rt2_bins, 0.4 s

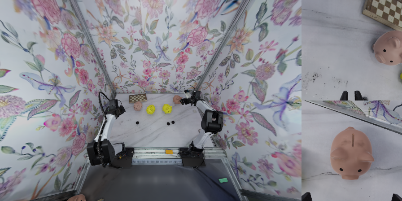R 501 -326 154, 69 24 -68, 35 -93 3, 93. L 326 338 193, 62 2 -79, 42 -86 30, 9. Camera -133 55 885, 65 0 -76, 0 -100 0

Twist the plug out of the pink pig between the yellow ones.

0 131 123 128 126 128 125 1 132 139 136 133 114 118 233
